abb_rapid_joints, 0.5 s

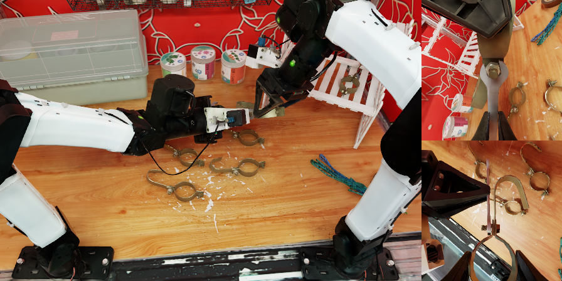R joints 25 92 96 -87 -22 -9, 245 -127 232, -5 40 -92, 55 -76 -36, 50. L joints -50 86 45 20 4 54, 279 -54 179, 53 -77 -36, -67 -12 -73, 10. Camera -254 -4 708, 65 -1 -76, 0 -100 1
T_ROB_R: MoveAbsJ [24.7,91.8,96.0,-87.1,-22.1,-8.9], vmax, fine, tool0;
T_ROB_R: g_MoveTo 50.1;
T_ROB_L: MoveAbsJ [-50.3,86.4,45.5,19.8,4.5,54.3], vmax, fine, tool0;
T_ROB_L: g_MoveTo 10.4;

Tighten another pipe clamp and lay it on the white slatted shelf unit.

T_ROB_R: MoveAbsJ [24.6,91.9,96.1,-86.8,-22.3,-9.4], vmax, fine, tool0;
T_ROB_R: g_MoveTo 7.4;
T_ROB_L: MoveAbsJ [-48.8,86.3,48.9,16.8,6.4,74.6], vmax, fine, tool0;
T_ROB_L: g_MoveTo 0.0;
